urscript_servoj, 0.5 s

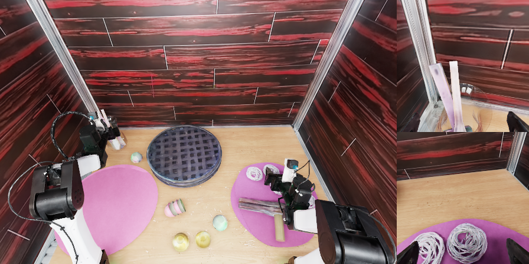R joints -11 89 17 57 -9 4, 377 -344 100, 96 -2 -26, -4 -99 -9, 94. L joints 14 114 70 38 0 0, 568 442 204, 97 23 -10, 23 -97 0, 93. Camera -75 -27 796, 70 3 -71, 2 -100 -3
servoj([-0.1862, 1.5579, 0.2980, 0.9929, -0.1583, 0.0655]) # right
rq_move(0) # right
servoj([0.2435, 1.9949, 1.2233, 0.6688, 0.0031, -0.0021]) # left
rq_move(3) # left

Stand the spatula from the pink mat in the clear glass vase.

servoj([0.2505, 2.0667, 1.0304, 0.9579, 0.0012, 0.0004]) # left
rq_move(0) # left
